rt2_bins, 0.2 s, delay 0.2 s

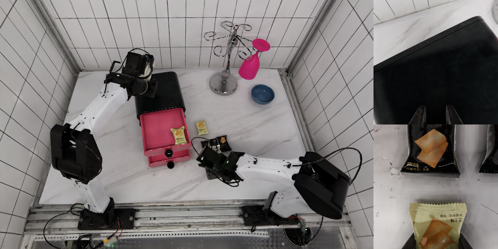R 185 -113 20, 36 4 -93, 17 -98 3, 38. L 469 149 201, 60 -19 -78, -31 -95 0, 23. Camera -109 22 884, 50 -2 -86, -3 -100 1

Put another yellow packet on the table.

0 128 128 128 128 128 128 157 128 128 128 128 128 129 195
